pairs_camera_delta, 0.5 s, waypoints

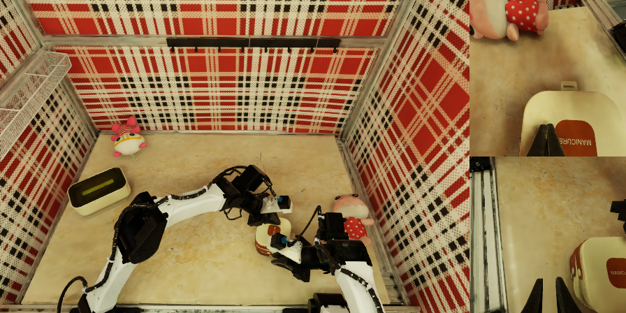R 119 291 743, -72 29 63, 25 -74 63, 13. L 135 211 852, 73 56 39, -23 74 -64, 0. Camera 883, 1 -64 -76

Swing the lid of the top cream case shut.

R: position x=-1 y=-2 z=-1 rotation rx=+0.6 ry=+0.1 rz=+0.3 grip=-1 | L: position x=+3 y=+4 z=+2 rotation rx=+0.2 ry=-0.2 rz=+0.2
